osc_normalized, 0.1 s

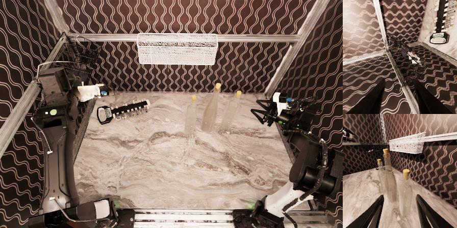R 414 -327 261, 59 80 -4, 80 -59 -2, 64. L 365 402 426, 87 28 -41, -43 2 -90, 60. Camera -125 54 892, 62 0 -79, 1 -100 0

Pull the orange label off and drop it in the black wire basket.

[0.000, 0.000, 0.000, 0.000, 0.000, 0.000, -0.38, 0.000, 0.000, 0.000, -0.001, 0.001, 0.006, -0.28]
